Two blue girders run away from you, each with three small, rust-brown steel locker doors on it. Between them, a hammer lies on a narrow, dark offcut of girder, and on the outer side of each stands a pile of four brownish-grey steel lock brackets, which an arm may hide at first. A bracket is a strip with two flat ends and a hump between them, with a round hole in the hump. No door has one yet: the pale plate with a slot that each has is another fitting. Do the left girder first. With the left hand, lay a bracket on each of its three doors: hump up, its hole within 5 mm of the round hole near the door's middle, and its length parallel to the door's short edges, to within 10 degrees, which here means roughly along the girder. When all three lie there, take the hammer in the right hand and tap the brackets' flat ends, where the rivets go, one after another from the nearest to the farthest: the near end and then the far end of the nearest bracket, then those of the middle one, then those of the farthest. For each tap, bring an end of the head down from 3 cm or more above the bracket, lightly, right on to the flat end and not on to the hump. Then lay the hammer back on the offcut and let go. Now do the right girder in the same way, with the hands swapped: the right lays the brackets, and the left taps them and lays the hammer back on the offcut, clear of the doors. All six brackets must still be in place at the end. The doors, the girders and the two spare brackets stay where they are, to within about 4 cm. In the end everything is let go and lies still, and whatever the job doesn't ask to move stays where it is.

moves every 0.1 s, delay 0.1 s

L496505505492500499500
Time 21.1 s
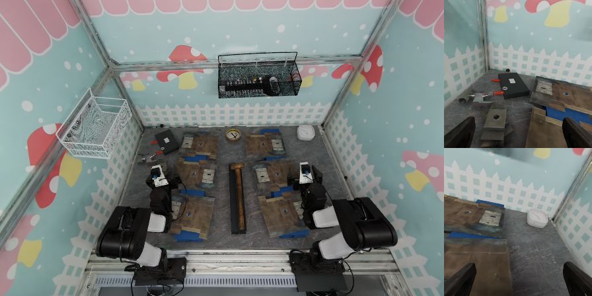C553 R585694366507513599597474497093 L428687363482504598598491519094

L492509511484500498500
L489511516478501497494
L487516517474501496494
L489530514469502495493
L491538511465503495500
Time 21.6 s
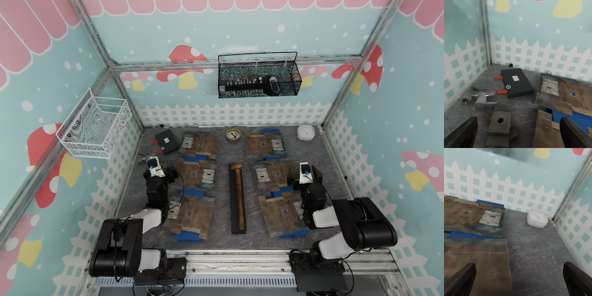C553 R585694366507513599597474497093 L424685369481519596597492521088

L491536510466503495495
L491533509466502494500
L491535508466502494495
L491536505466502494500
L490535503467502495494
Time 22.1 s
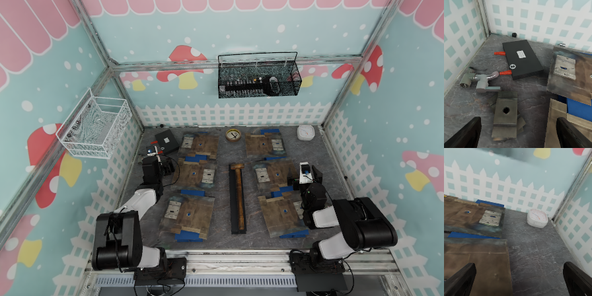C553 R585694366507513599597474497093 L419693377483552584597495523080

L490532502467502495500
L492529501469503496495
L493526499472503496500
L495523495476502496500
L497518491482502497500
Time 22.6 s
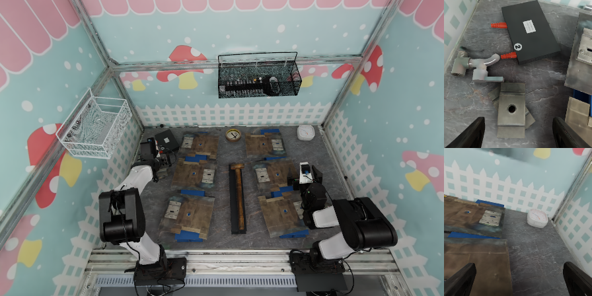C553 R585694366507513599597474497093 L415701382487577562597498523073

L497515492485502498500
L497512495487502498500
L495510499487501498500
L495510500487501498500
L495511498487501498500
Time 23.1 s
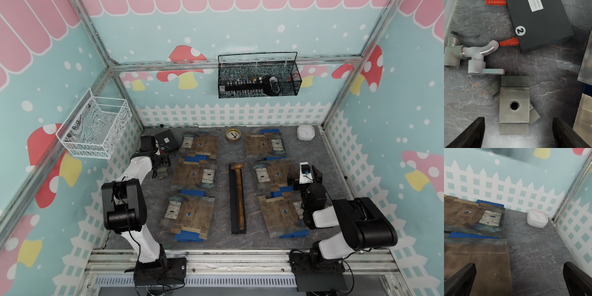C553 R585694366507513599597474497093 L414705383489586549597500523073

L496510496489501498500
L497508494492501498500
L498506494494501499500
L498503496496501499500
L498502498497501499500
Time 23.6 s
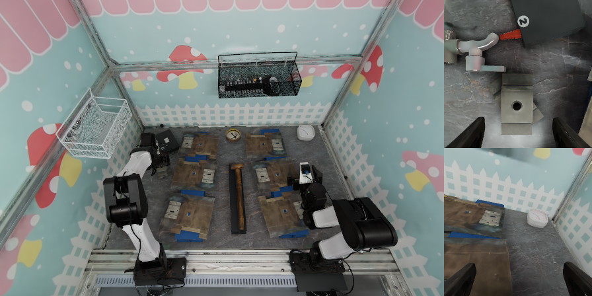C553 R585694366507513599597474497093 L414707383490590542597500523073

L498502498
L498502498
L499502498
hold
hold
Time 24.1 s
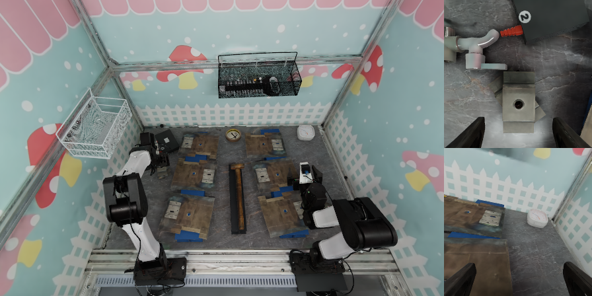C553 R585694366507513599597474497093 L413707382491591539598500522073

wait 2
L500508503
L500515504
L500519505
L500518505
L500515504
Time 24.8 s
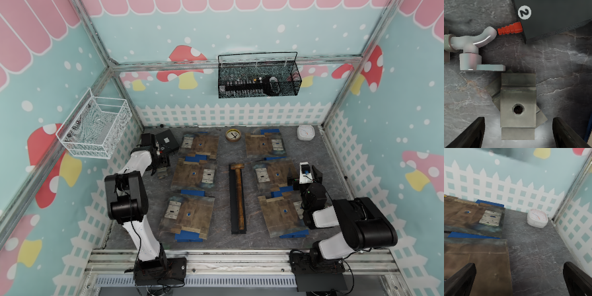C553 R585694366507513599597474497093 L413711383491592538598500522073

L501514502
L501514500
L501515499
L501515499
L501514499
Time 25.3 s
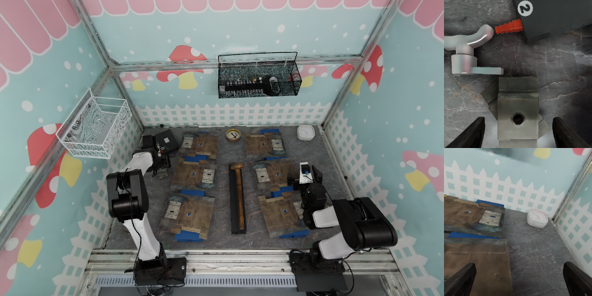C553 R585694366507513599597474497093 L413715384491592539598500522073

L501511499
L501508499
L501506499
L501506498
L502506497
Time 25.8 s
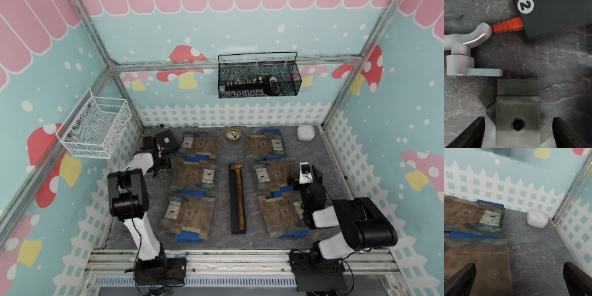C553 R585694366507513599597474497093 L413716384491591540598500522073

L502505498
L501502499
hold
hold
hold
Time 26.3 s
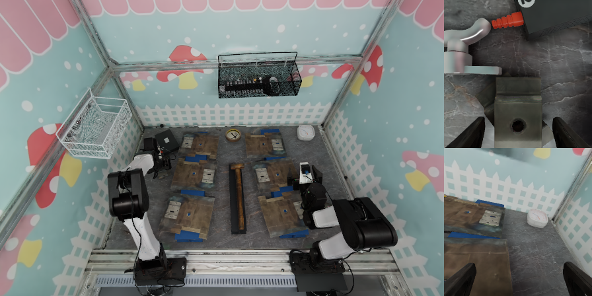C553 R585694366507513599597474497093 L413718384491591540598500522073

hold
hold
L500500500500500500469
L500499500500500500469
L500499500500500500484
hold
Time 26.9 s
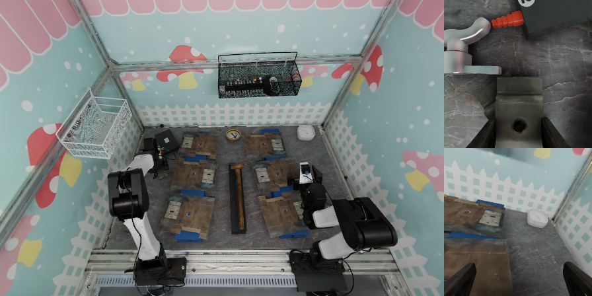C553 R585694366507513599597474497093 L413718383491591539598500522047

L500499500500500500495
L500499500500500500495
L500488500500500500505
L500477500
L503457495500503500500
L505437491501506501500
L510435481503508501500
L515442472503509501500
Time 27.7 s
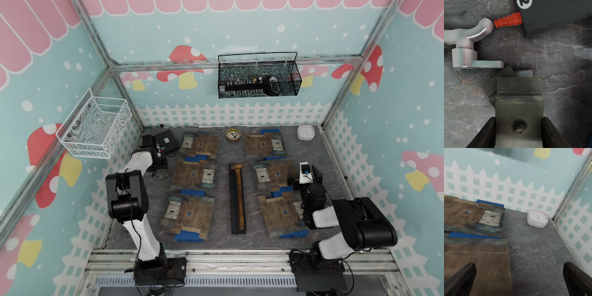C553 R585694366507513599597474497093 L413710381492592537598500520047

L517459466501509500500
L520483459498509500500
L522497456498509499500
L522501456499508499500
L521497459501508500500
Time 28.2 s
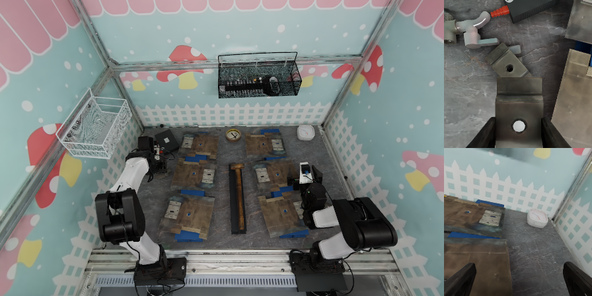C553 R585694366507513599597474497093 L419700367495592538599501512047

L520492464504508500500
L520493466504508500500
L520494466504508500500
L520495467504508500500
L520496466504507500500
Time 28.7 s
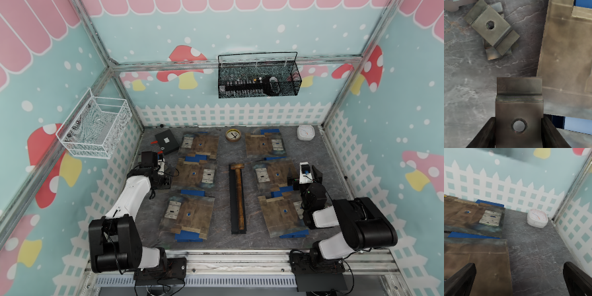C553 R585694366507513599597474497093 L427702350498593538600500504047

L520497465504507500500
L520498463503507500500
L519500462502506500500
L518501461501505500500
L517502460500505500500
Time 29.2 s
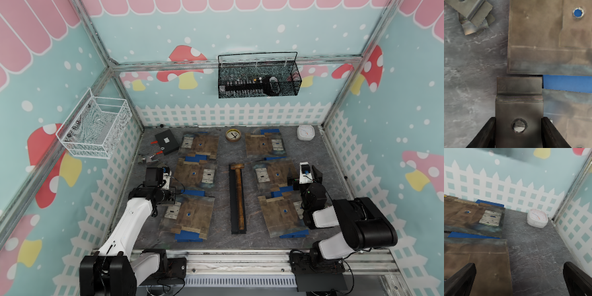C553 R585694366507513599597474497093 L435702335503591541600500493047

L515503461499503500500
L508502471
L506502475499500501500
L504503478499500501500
L504502478
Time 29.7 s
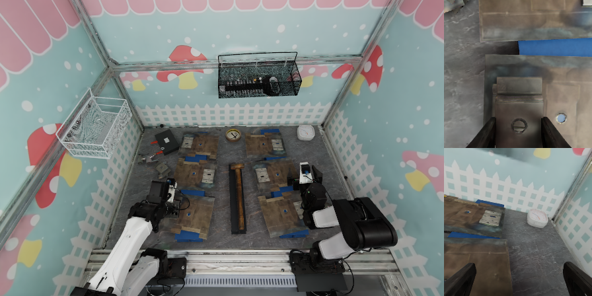C553 R585694366507513599597474497093 L442703323507591541599499487047

L503501481499500501500
L502501485
L501502487
L500502487499499502500
L499501488
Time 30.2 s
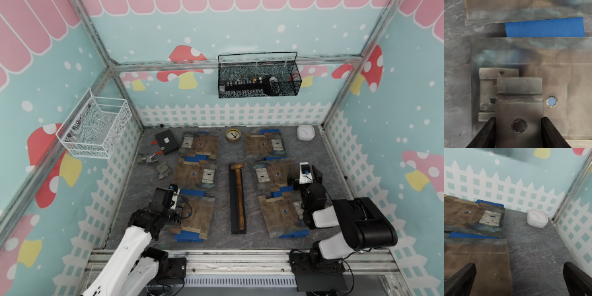C553 R585694366507513599597474497093 L444704317508591540599499484047

L499500489
L499501490
L498500493
L496500495
L496500497
